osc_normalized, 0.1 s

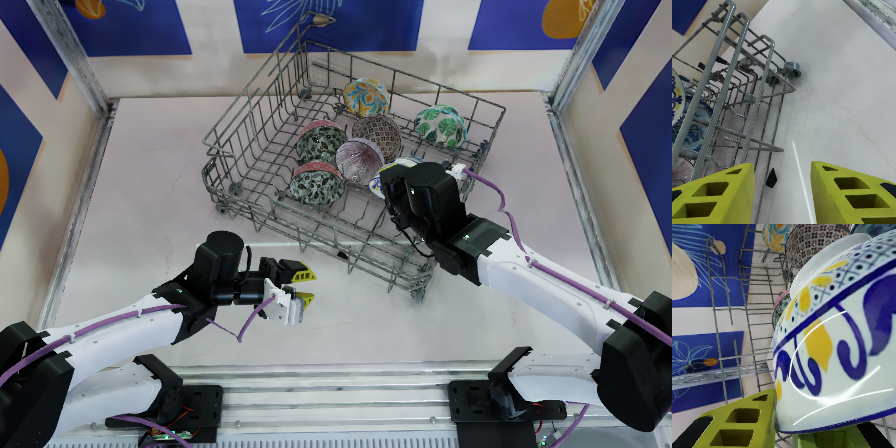R 341 -98 234, 85 33 -41, -34 -25 -91, 6. L 178 43 130, 18 -89 -42, -74 16 -66, 28. Camera -179 -4 938, 52 0 -86, -2 -100 -1

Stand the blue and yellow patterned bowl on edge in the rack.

[-0.004, 0.005, -0.034, -0.018, 0.021, 0.005, 1.00, 0.000, 0.000, 0.000, 0.000, 0.000, 0.000, 0.39]
